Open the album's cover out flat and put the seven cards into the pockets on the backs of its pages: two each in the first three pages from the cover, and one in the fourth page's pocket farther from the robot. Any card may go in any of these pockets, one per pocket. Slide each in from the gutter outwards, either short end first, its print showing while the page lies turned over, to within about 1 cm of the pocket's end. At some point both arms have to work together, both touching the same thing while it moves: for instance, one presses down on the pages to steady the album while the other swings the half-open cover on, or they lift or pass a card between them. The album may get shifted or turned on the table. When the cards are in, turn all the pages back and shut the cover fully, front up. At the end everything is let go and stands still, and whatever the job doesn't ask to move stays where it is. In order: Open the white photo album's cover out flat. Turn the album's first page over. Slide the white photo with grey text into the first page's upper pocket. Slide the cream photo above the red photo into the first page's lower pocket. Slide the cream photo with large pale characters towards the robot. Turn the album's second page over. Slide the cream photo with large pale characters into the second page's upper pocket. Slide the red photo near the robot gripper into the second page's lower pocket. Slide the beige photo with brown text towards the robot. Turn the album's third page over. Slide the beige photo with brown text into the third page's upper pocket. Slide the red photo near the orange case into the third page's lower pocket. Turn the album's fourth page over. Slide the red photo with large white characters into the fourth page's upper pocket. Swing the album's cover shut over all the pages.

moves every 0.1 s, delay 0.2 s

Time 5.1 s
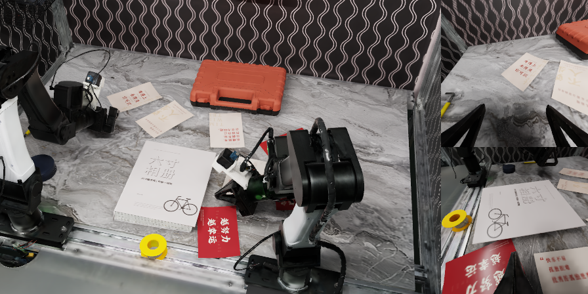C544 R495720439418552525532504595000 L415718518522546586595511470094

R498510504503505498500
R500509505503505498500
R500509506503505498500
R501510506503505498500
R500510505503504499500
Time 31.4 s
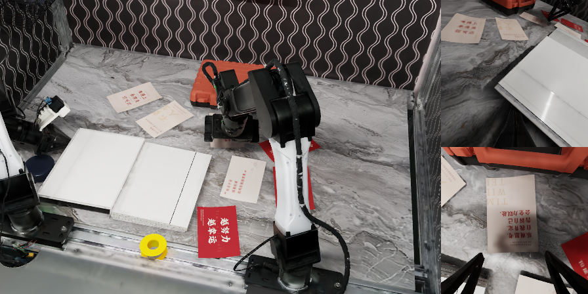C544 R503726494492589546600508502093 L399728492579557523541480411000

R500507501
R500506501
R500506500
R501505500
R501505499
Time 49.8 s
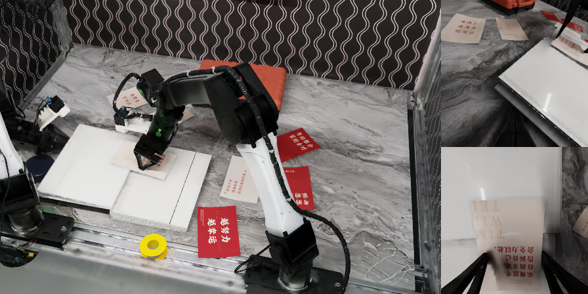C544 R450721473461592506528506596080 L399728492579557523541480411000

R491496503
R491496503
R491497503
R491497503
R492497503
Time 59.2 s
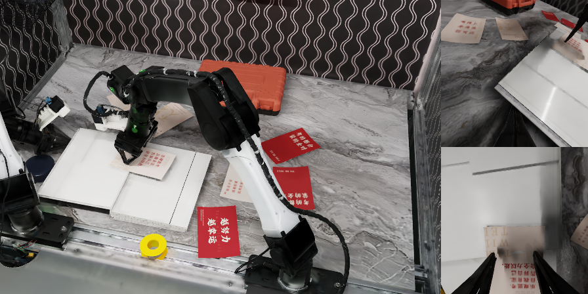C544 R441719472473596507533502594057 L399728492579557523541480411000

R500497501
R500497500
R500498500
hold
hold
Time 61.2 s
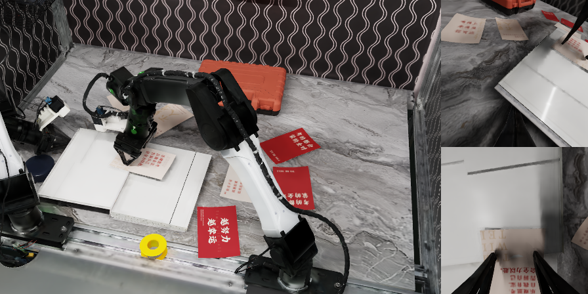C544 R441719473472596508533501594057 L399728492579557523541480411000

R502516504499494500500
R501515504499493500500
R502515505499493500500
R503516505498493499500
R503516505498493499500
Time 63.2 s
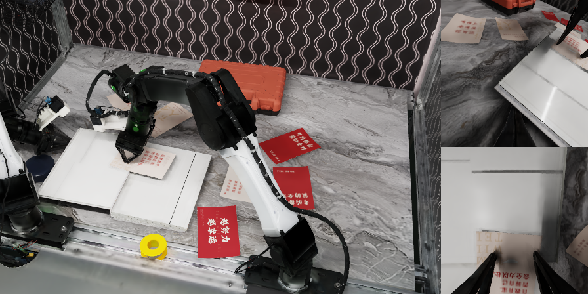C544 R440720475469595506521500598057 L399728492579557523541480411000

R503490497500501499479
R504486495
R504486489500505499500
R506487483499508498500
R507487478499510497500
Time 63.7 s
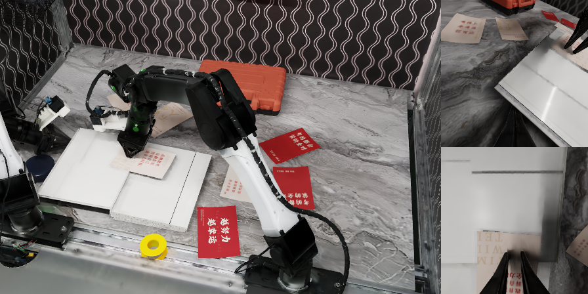C544 R440720475470595506522500598019 L399728492579557523541480411000

R503487476500510498500
R502487476500510498500
R503488477500511498500
R502488479501511499500
R502488481501510499500
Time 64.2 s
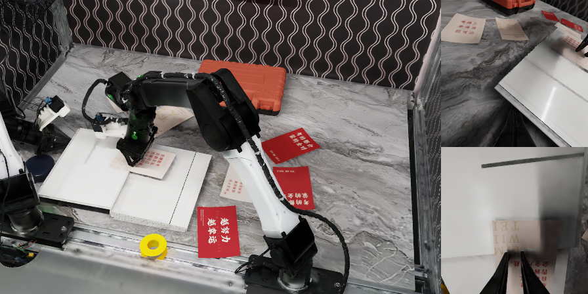C544 R443720466476597506532502595019 L399728492579557523541480411000

R501488486501508500500
R499489490502507501500
R500490491502506501500
R499490490502504501500
R499490492502503501500
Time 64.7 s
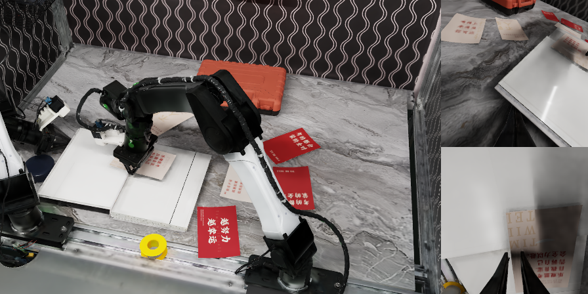C544 R444720461479598507540502591019 L399728492579557523541480411000

R498492493
R498493492
R497495491
R497494491
R497493493
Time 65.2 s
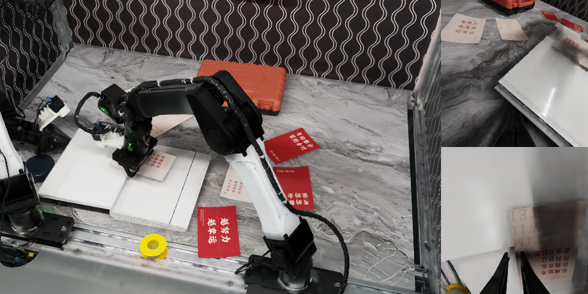C544 R444721459480598509543500590019 L399728492579557523541480411000

R498492494
R498492494
R498492495
R498493496
R499493499
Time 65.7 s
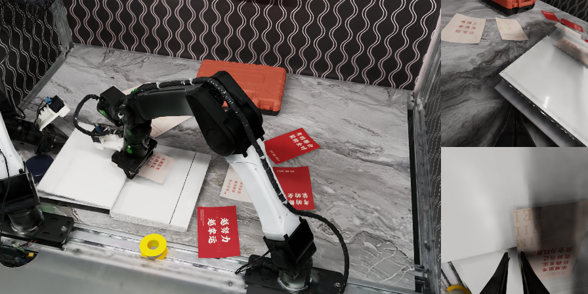C544 R443721457480598509543500590019 L399728492579557523541480411000

R500495500
R500496501
R500498501
hold
hold
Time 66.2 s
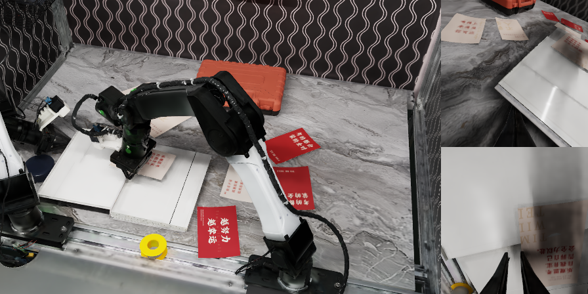C544 R443719457479597510543500590019 L399728492579557523541480411000

R500499501500500500481
R500499501500500500481
R500499501500500500495
hold
hold
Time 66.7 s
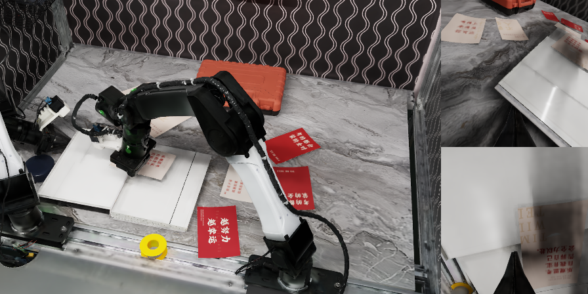C544 R443719457479597510543500590000 L399728492579557523541480411000

hold
R499501501
R499503502
R499506501
R499508502
R499509502
R500510503
R501510503
R502510503
R502510504
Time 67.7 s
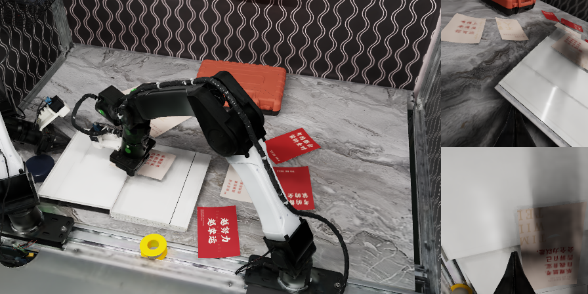C544 R442719457478597510543500590000 L399728492579557523541480411000

R502510505
R502510506
R501510506
R501510506
R500510506
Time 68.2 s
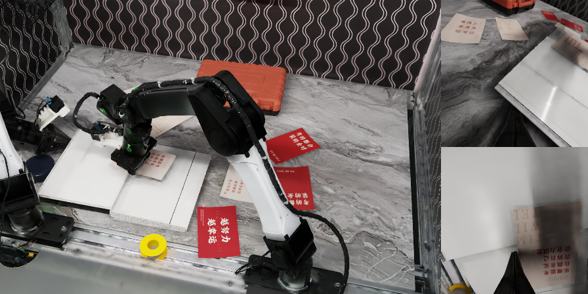C544 R443719458478597511544500590000 L399728492579557523541480411000

R499510505
R499510504
R498511502
R499511502
R499510502
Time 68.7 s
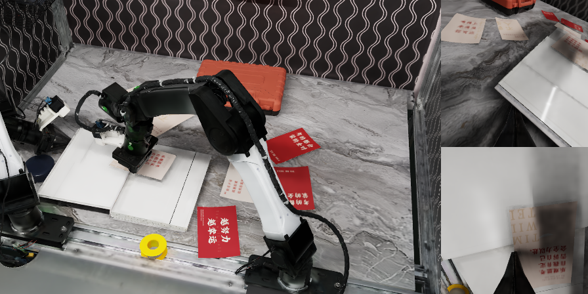C544 R444719459478597511543500590000 L399728492579557523541480411000

R500509502
R500505501
R500504500
R500504500
R500504500
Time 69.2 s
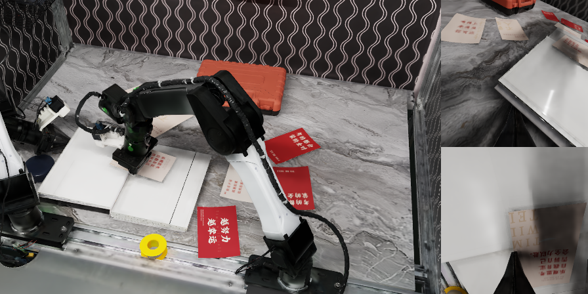C544 R443721460478597510542500591000 L399728492579557523541480411000

R500503500
R500503500
R500503500
R500502500
R500502500
R500502500
R500502500
R500500500
R500498500
R500496500
R501495499
R501493499
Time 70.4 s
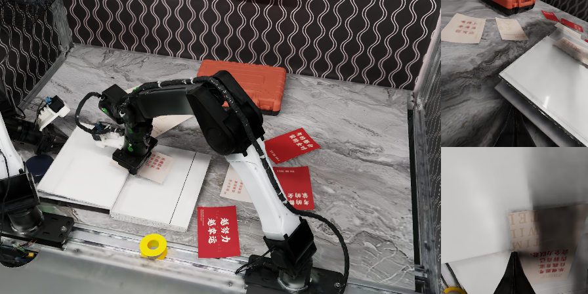C544 R443721460479597510542500591000 L399728492579557523541480411000

R501491498
R500490496
R500489494
R500490492
R500490490
R500490491
R500491488
R499491485
R500491485
R500491485
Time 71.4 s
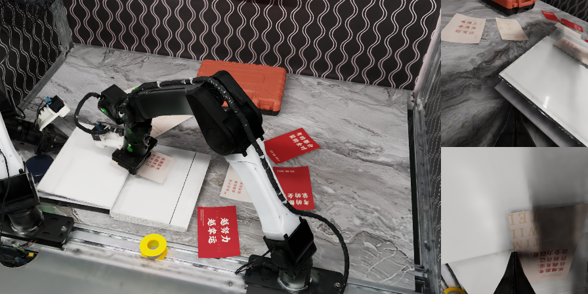C544 R443721460480597511543499590000 L399728492579557523541480411000

R500491486
R500491486
R501491487
R501488492
R501485498
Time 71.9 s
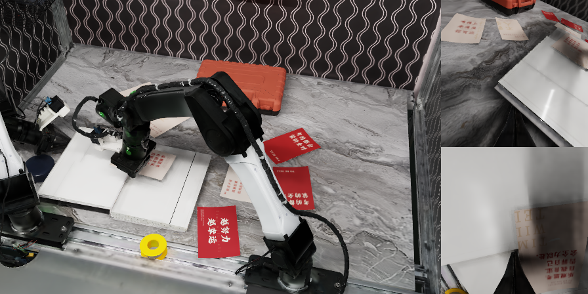C544 R443722456481598509542500591000 L399728492579557523541480411000

R501486501
R501492501
hold
R501503501
R501503501
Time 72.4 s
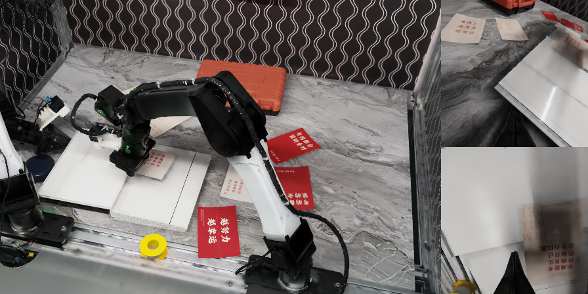C544 R443718456478597510543500590000 L399728492579557523541480411000

R501503501
R500503501
R500503501
R500502501
R500503501
R500503501
R500502500
R500502500
R499502500
R500502501
R500502501
hold
R499502500
R499502500
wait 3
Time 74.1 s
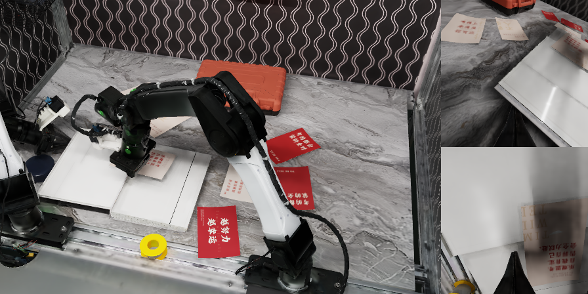C544 R443719455479597510543500590000 L399728492579557523541480411000

hold
R499501502
R499504502
R499506503
R499508503
R499509503
R500510503
R501509502
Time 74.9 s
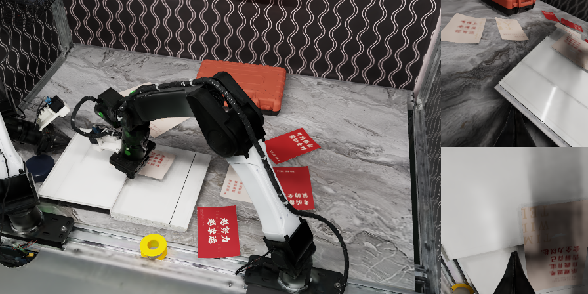C544 R442720456479597510543500590000 L399728492579557523541480411000

R502507501
R503505500
R503505499
R504505499
R503504499
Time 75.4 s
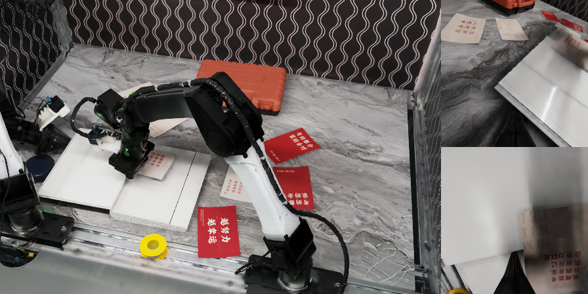C544 R442721457478597510543500590000 L399728492579557523541480411000

R502503499
hold
R501500501
R501500502
R501500503
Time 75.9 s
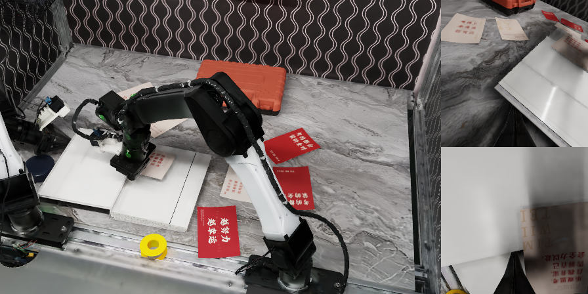C544 R442722456479597510542500591000 L399728492579557523541480411000

R501499503
R500499503
R500498504
R500498504
R499497504
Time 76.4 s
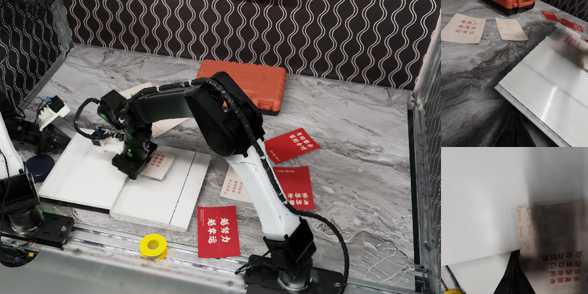C544 R443723458479597510542500591000 L399728492579557523541480411000

R499497504
R499496505
R499496506
R499496506
R498496505
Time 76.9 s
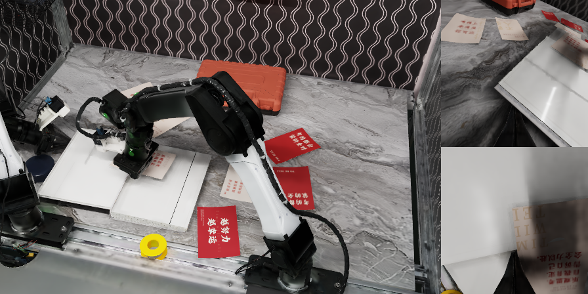C544 R444723459479597510542500591000 L399728492579557523541480411000

R498496503
R498496503
R498496502
R498496502
R498496502
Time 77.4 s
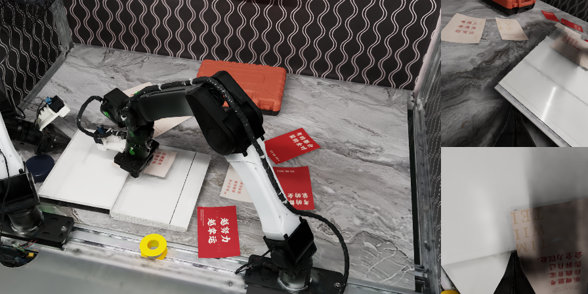C544 R444723459479597510542500591000 L399728492579557523541480411000

R498497501
R499498500
hold
hold
hold
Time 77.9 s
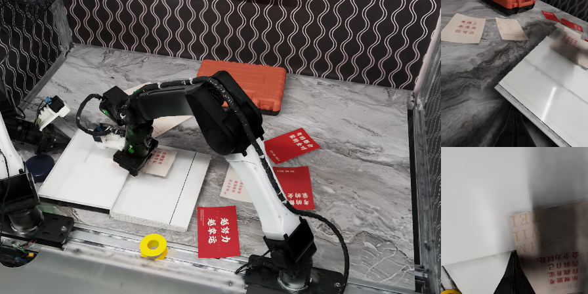C544 R444722460479597510542500591000 L399728492579557523541480411000

R500500500
R500500501
R500500502
R500500503
R500500503
hold
R500499499
R500498496
R500494495
R501489495
R502483496
R501478497
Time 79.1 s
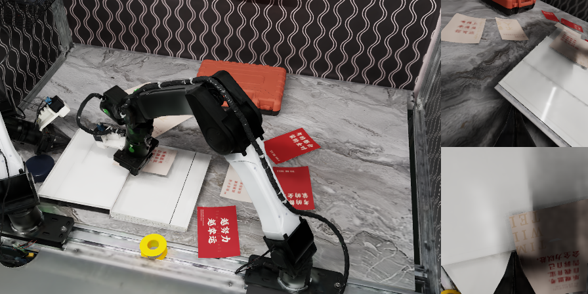C544 R444722460479597509543500590000 L399728492579557523541480411000

R508476501501498504500
R515476504502496506500
R523478505503494507500
R528481508504493508500
R526485508505492509500
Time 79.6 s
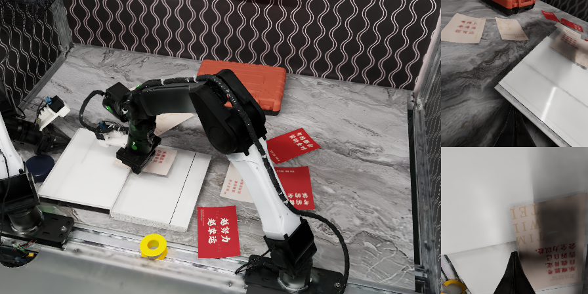C544 R449719460479597507541502591000 L399728492579557523541480411000

R523487507505490510500
R521487507505489510500
R520486508506489511500
R520487508506490510500
R518488506505491509500
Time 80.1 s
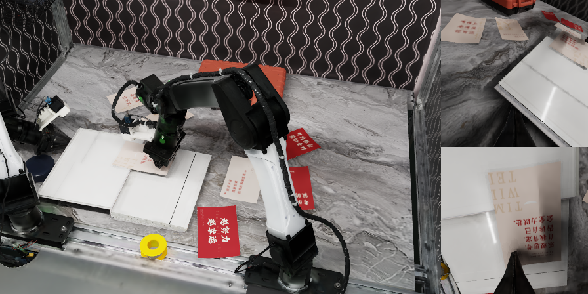C544 R461718464471596507534503594000 L399728492579557523541480411000

R510488504505492508500
R507491502504493507500
R506493500504495506500
R506494499503496505500
R505493499503497504500
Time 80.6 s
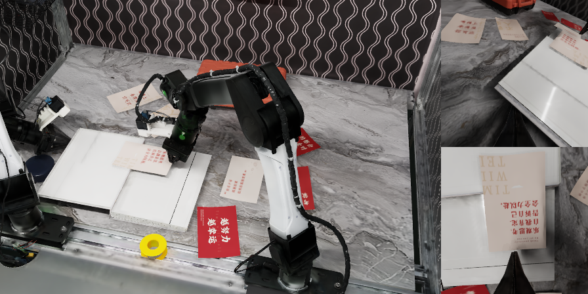C544 R468718466466594507527503596000 L399728492579557523541480411000

R504493500503498504500
R504493500503498504500
R505494500503498503500
R506494500503499503500
R503493499503499503500
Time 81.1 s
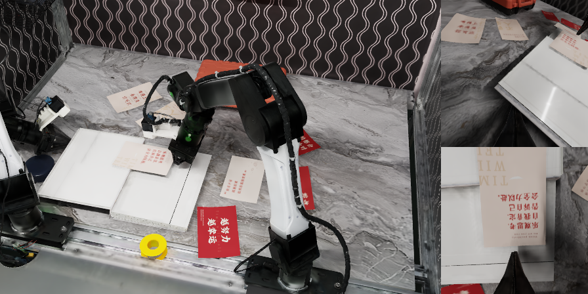C544 R471720467465593507526503596000 L399728492579557523541480411000

R501492498502499503500
R499490498502499504500
R499490498502499504500
R499490498502499503500
R499490498503499503500
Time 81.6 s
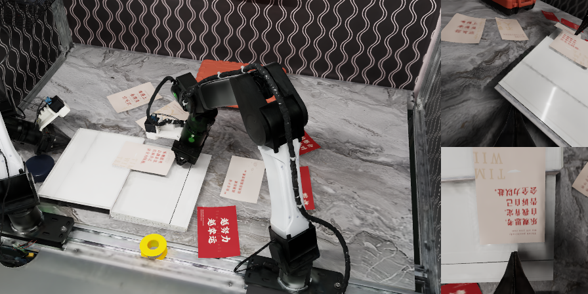C544 R472721467465593507526503597000 L399728492579557523541480411000

R499492498502499503500
R499495499
hold
hold
hold
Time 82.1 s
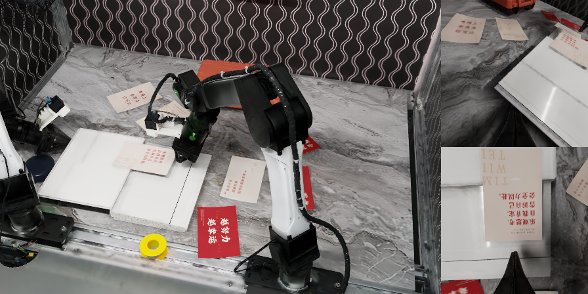C544 R471718467462592508525502597000 L399728492579557523541480411000

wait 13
R499505499500501499540
R499508499500501499540
R499507500500501499540
R498508501500501499517
R497509502500501500510
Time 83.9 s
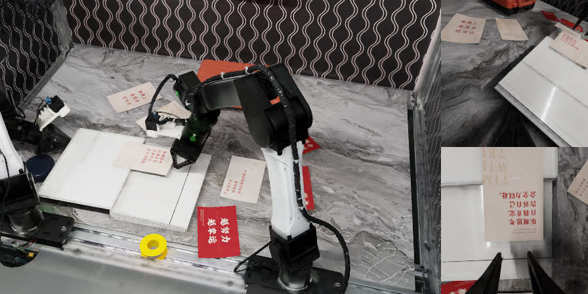C544 R472719467462592508525502597046 L399728492579557523541480411000

R498510501
R498512500
R497512500
R497511501
R498508501
